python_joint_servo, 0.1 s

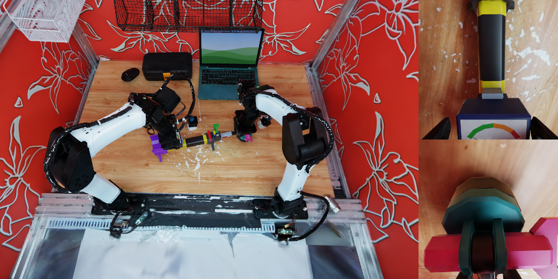R joints 20 107 75 -57 -14 97, 303 -150 52, -7 25 -97, -97 -23 2, 28. L joints -34 89 67 -56 10 41, 242 102 105, 8 -25 -96, -97 -23 -2, 80. Camera -154 -33 869, 46 0 -89, 2 -100 1
right.servo_j([0.351, 1.862, 1.308, -0.990, -0.252, 1.685])
right.gripper.move(0.028)
left.servo_j([-0.592, 1.555, 1.172, -0.976, 0.166, 0.724])
left.gripper.move(0.080)

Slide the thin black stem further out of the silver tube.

right.servo_j([0.367, 1.862, 1.307, -0.974, -0.253, 1.690])
right.gripper.move(0.027)
left.servo_j([-0.591, 1.555, 1.139, -0.962, 0.163, 0.712])
